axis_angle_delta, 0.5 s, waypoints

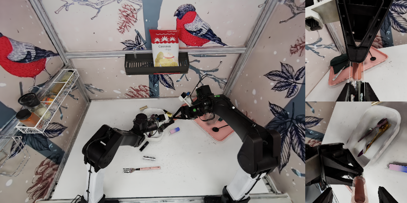R 378 -112 215, 16 75 -65, 43 -64 -63, 60. L 380 -76 180, 28 -96 0, -91 -26 -33, 20. Camera -79 30 817, 70 0 -72, -2 -100 -2

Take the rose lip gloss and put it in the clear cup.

right position: 0.3 -0.3 -0.1; rotation: -0.67 -0.33 -0.66 1.5; gripper: 6.0
left gripper: 0.6
